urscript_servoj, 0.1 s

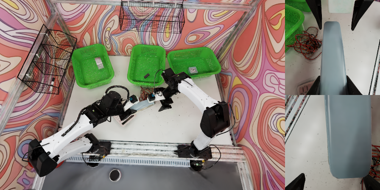R joints 30 101 83 -69 -31 -83, 250 -66 155, -20 48 -85, 92 40 1, 90. L joints -41 55 42 -28 16 16, 194 72 194, 36 -68 -64, -89 -45 -2, 34. Camera -117 13 963, 46 1 -89, 4 -100 1
servoj([0.5171, 1.7546, 1.4483, -1.2047, -0.5404, -1.4556]) # right
rq_move(2) # right
servoj([-0.7186, 0.9658, 0.7331, -0.4950, 0.2853, 0.2799]) # left
rq_move(158) # left

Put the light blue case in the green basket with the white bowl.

servoj([0.4827, 1.7503, 1.4366, -1.2411, -0.5426, -1.5232]) # right
servoj([-0.6026, 0.8769, 0.6915, -0.6303, 0.3424, 0.3406]) # left
rq_move(255) # left
